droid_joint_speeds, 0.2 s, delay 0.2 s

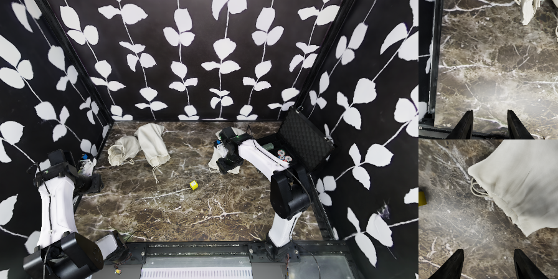R joints 27 103 82 -58 -3 -7, 332 -132 110, 14 14 -98, 54 -84 -4, 56. L joints 31 65 61 -67 8 22, 212 407 173, 32 4 -95, 14 -99 0, 40. Camera -120 -39 877, 63 -1 -77, -1 -100 1

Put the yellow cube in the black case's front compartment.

[0.33, 0.31, 0.37, -0.22, 0.07, 0.27, 0.38, 0.00, 0.00, 0.00, 0.00, 0.00, 0.00, 0.55]
